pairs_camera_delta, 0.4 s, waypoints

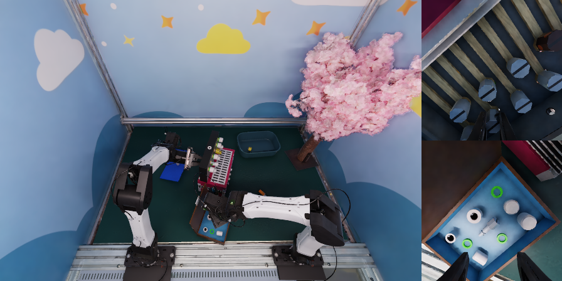R 42 328 799, -14 46 88, 89 -33 31, 56. L -25 96 845, 98 18 5, 17 -98 4, 15. Camera 903, 1 -65 -76

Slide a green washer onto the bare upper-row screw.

R: position x=+10 y=+6 z=+6 rotation rx=+0.6 ry=+2.2 rz=-0.8 | L: position x=+0 y=+0 z=+0 rotation rx=+0.0 ry=+0.2 rz=-0.1 grip=-6
